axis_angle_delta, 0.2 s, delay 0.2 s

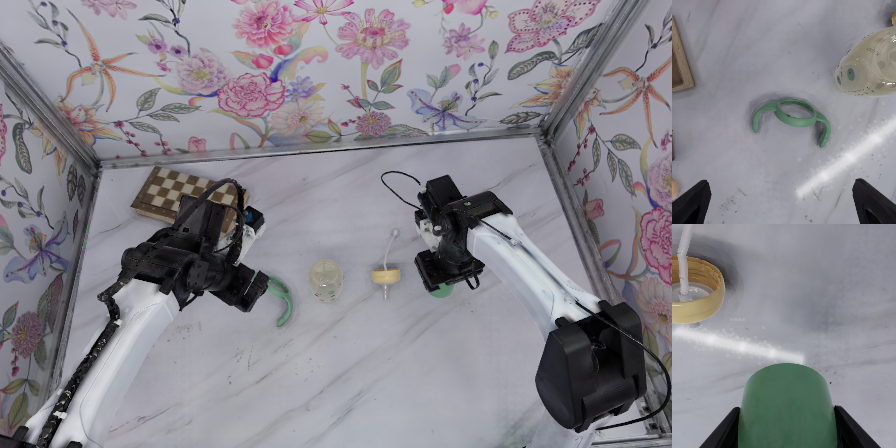R 346 -205 101, -1 -1 -100, 27 -96 0, 57. L 357 163 175, 31 -23 -92, -61 -80 -1, 92. Camera 50 2 902, 47 -2 -88, -8 -100 -2

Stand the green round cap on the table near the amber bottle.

right position: 0.1 0.0 -0.2; rotation: -0.65 0.75 0.10 0.1; gripper: 5.1
left position: 0.3 0.7 1.8; rotation: -0.54 -0.62 0.57 5.2; gripper: 9.3
